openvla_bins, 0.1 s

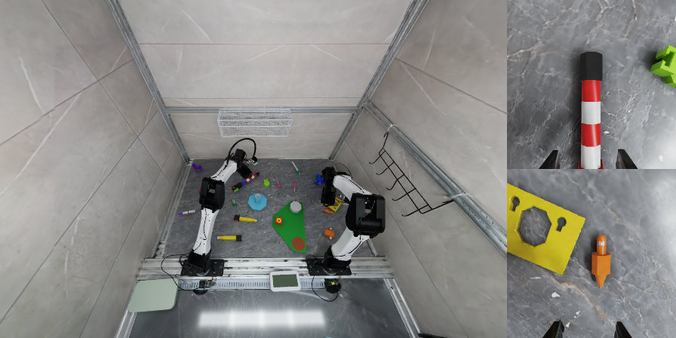R 433 197 917, 21 65 73, -38 74 -55, 40. L -34 36 1067, 39 33 86, 61 61 -51, 41. Camera 910, 0 -65 -76

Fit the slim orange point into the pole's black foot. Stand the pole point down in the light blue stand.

128 129 128 128 128 128 108 128 128 128 128 128 128 108
